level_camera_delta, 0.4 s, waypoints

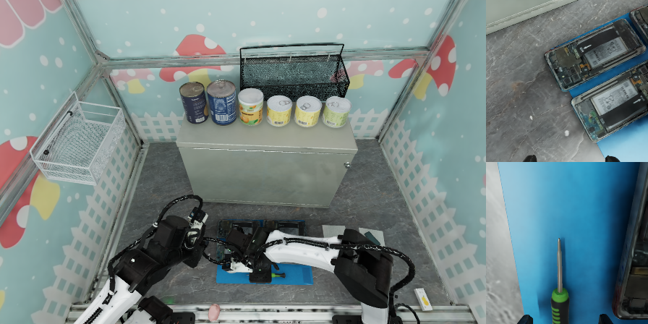R 32 878 241, 1 100 0, 3 0 100, 40. L -151 745 295, 32 77 55, 86 0 -50, 39. Camera 908, -2 78 62, 100 3 0

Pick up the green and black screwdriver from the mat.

R502518498500500500499 L501500500501500500501
